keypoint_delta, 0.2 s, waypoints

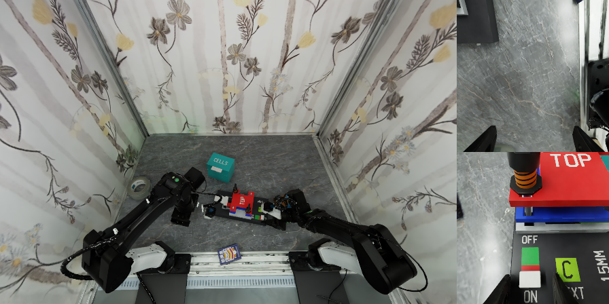R 171 860 307, -76 63 16, 21 0 98, 43. L -163 750 281, -2 100 -1, -20 -1 -98, 80. Camera 908, 0 78 63, 100 0 0

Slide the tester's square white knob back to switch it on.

R498501497499500497501500506 L500500499503501505499500497
